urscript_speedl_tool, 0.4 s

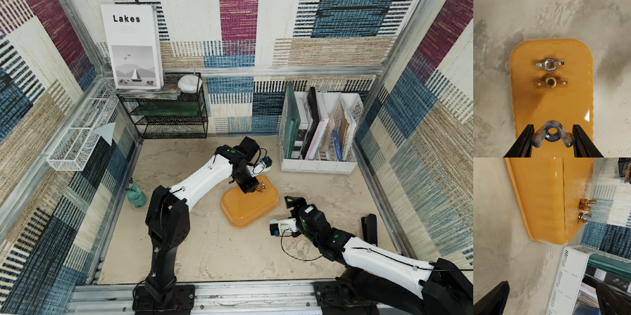R 188 792 376, -30 55 78, -20 -83 51, 88. L 42 750 458, 30 94 16, 49 -1 -87, 42. Camera 891, -1 78 62, 100 1 0

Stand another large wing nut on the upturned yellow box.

speedl(in_tool([0.000, 0.000, 0.000, 0.00, 0.00, 0.00]), a=5) # right
rq_move(1) # right
speedl(in_tool([-0.015, 0.007, 0.092, -0.01, 0.00, 0.02]), a=5) # left
rq_move(149) # left
